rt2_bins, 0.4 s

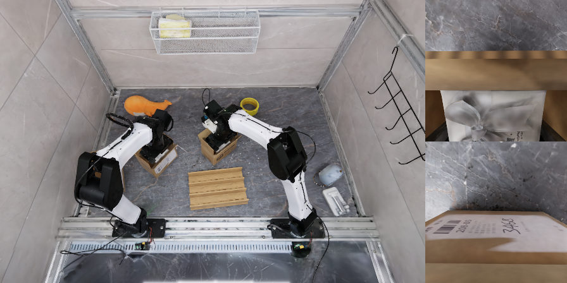R 348 -8 76, 13 11 -98, 67 -74 0, 77. L 288 253 94, 12 16 -98, 80 -59 0, 78. Camera -150 13 922, 51 1 -86, 0 -100 -1

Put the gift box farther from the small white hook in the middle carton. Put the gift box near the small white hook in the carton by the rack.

0 128 128 128 129 129 128 26 128 128 128 129 128 128 23
